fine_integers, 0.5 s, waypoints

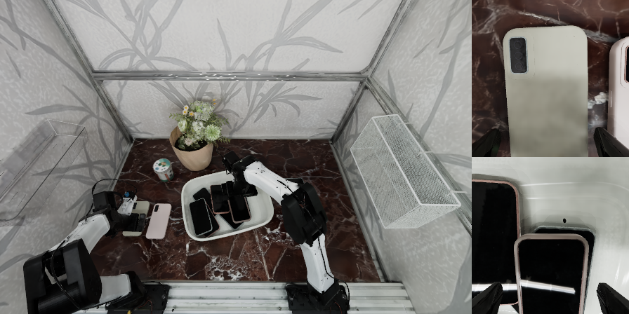R 355 -33 61, 8 12 -99, 21 -97 -10, 88. L 255 394 25, 36 2 -93, -3 -100 -3, 87. Camera -60 -28 847, 62 0 -78, 0 -100 0
35494,-3316,6116,-30120,-3160,-1333,8771,25480,39409,2455,-30631,478,-5628,8718

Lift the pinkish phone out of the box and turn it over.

35000,-3550,5095,-30202,-3094,-922,8820,25150,39337,1961,-30736,460,-5283,8820
